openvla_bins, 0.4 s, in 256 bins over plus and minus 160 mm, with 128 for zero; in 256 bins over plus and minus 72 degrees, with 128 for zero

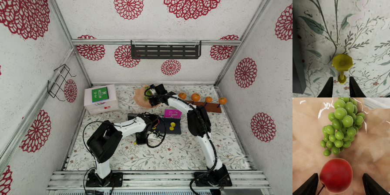R 63 19 1060, -32 8 95, 86 -40 32, 74. L -40 283 871, -14 63 76, 18 77 -61, 26. Camera 894, 0 -63 -78

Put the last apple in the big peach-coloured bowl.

130 123 116 128 128 128 205 126 134 132 128 128 128 71
